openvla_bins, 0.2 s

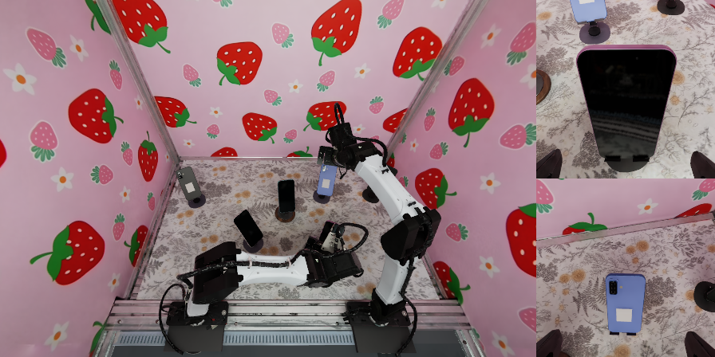R 263 -79 848, 14 -6 99, 98 15 -13, 95. L 209 235 754, 34 -16 93, 90 35 -27, 95. Camera 888, 0 -63 -77

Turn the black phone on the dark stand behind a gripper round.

128 128 128 128 128 128 255 128 128 128 128 128 128 255
